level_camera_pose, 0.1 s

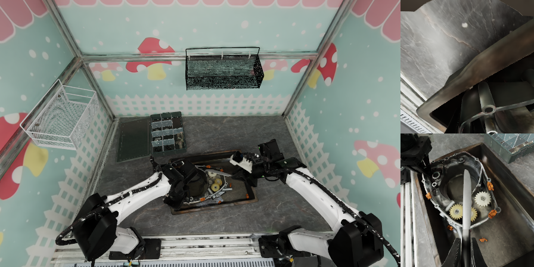R 158 710 333, -73 67 13, 29 13 95, 11. L -79 802 251, 5 100 -3, 46 0 89, 8. Camera 886, 1 79 62, 100 -1 0
R540678333427567513529513595011 L480701313505600497546500589008

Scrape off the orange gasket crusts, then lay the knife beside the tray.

R540675329433567534553511584000 L480701313505600497546500589000
